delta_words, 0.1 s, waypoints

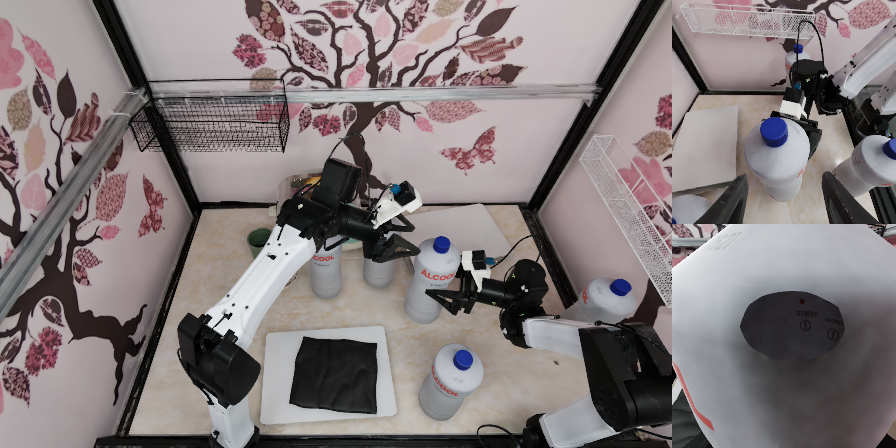R 205 699 445, -95 1 30, 30 2 95, 77. L 131 549 438, 91 42 2, 3 -2 -100, 54. Camera 918, -2 75 66, 100 2 0

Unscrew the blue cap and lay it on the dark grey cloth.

R left 10 down 1 near 3 ccw 5 close 39 L up 1 tipaway 0 open 1
